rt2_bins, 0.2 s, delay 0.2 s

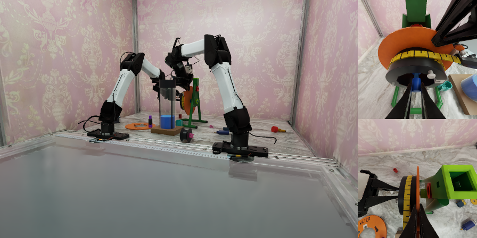R 359 19 219, 71 -10 -70, -13 -99 1, 5. L 403 73 155, -11 -93 -36, -99 12 0, 16. Camera -796 -343 273, 92 33 -19, 34 -94 0

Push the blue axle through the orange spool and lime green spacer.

0 128 128 128 128 128 128 255 127 128 126 124 128 131 255
